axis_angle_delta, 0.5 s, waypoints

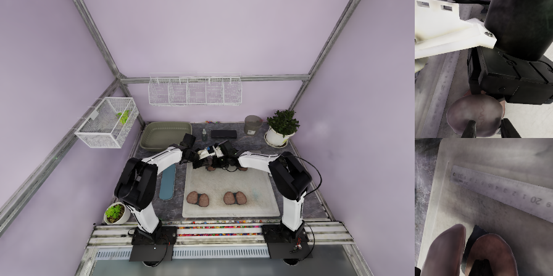R 354 30 39, 21 61 -76, 27 -78 -56, 0. L 343 59 88, 11 -67 -74, -98 -17 1, 23. Camera -52 57 795, 63 0 -77, -1 -100 -1

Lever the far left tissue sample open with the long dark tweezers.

right position: -0.9 -6.2 6.5; rotation: -0.84 0.09 0.53 5.1; gripper: 4.0
left position: -0.4 4.6 1.9; rotation: -0.71 0.24 0.66 1.6; gripper: 2.2
